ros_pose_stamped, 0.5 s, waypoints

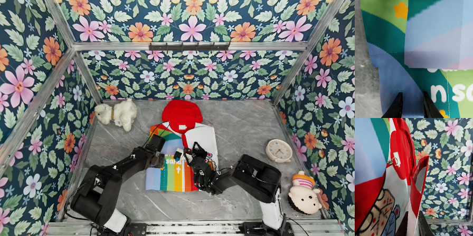R 367 -20 84, 99 5 -16, 17 -19 97, 13. L 303 181 33, 36 -4 -93, -10 -99 0, 27. Camera -94 77 902, 61 -1 -79, -1 -100 0
right_pose: {position: {x: 0.3665, y: -0.0202, z: 0.0842}, orientation: {x: 0.579, y: 0.497, z: 0.511, w: 0.395}}
right_gripper: {position: 0.0133}
left_pose: {position: {x: 0.3034, y: 0.1811, z: 0.0327}, orientation: {x: 0.982, y: -0.051, z: 0.182, w: 0.010}}
left_gripper: {position: 0.0269}

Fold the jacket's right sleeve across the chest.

right_pose: {position: {x: 0.3666, y: -0.0303, z: 0.0669}, orientation: {x: 0.581, y: 0.511, z: 0.475, w: 0.419}}
right_gripper: {position: 0.0100}
left_pose: {position: {x: 0.3033, y: 0.1838, z: 0.0329}, orientation: {x: 0.982, y: -0.049, z: 0.184, w: 0.008}}
left_gripper: {position: 0.0000}
